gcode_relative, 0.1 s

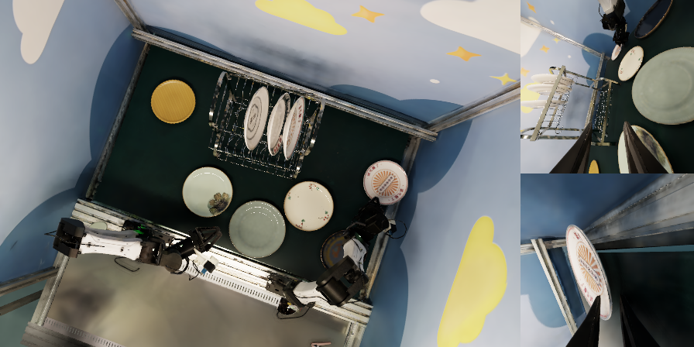R 434 -496 21, 75 -19 -63, -61 17 -78, 26. L 132 33 196, 70 -68 -21, -42 -16 -89, 42. Camera 292 -72 1457, 7 3 -100, 34 -94 0

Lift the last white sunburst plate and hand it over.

T1 G91 G1 X1.3 Y-0.3 Z-0.4 A0.0 B0.0 C0.0 S26.3
T2 G91 G1 X0.0 Y0.0 Z0.0 A0.0 B0.0 C0.0 S42.3
